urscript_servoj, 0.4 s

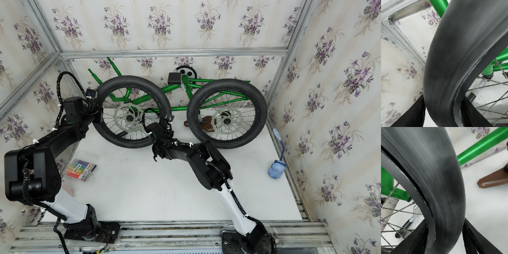R joints 47 136 97 10 35 46, 479 100 113, 91 16 -38, -2 -90 -44, 57. L joints 12 91 61 6 2 18, 470 407 237, 90 17 -39, 7 -96 -27, 56. Camera -156 -99 840, 67 5 -74, 8 -100 0
servoj([0.8232, 2.3802, 1.6905, 0.1719, 0.6035, 0.8067]) # right
rq_move(102) # right
servoj([0.2128, 1.5837, 1.0663, 0.1052, 0.0431, 0.3149]) # left
rq_move(103) # left

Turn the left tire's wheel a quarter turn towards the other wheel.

servoj([0.8320, 2.4466, 1.7148, 0.3198, 0.6408, 0.9280]) # right
rq_move(211) # right
servoj([0.1791, 1.5759, 1.1548, 0.1148, 0.0150, 0.4613]) # left
rq_move(214) # left
